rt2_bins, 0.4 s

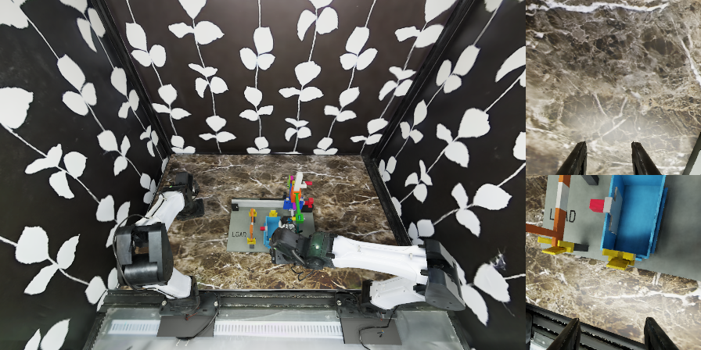R 142 -3 130, 33 34 -88, 16 -94 -30, 51. L 308 339 89, 24 4 -97, 25 -97 2, 36. Camera -124 59 883, 63 0 -77, 1 -100 1

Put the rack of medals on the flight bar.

0 128 128 128 128 128 128 113 124 154 132 143 106 190 152
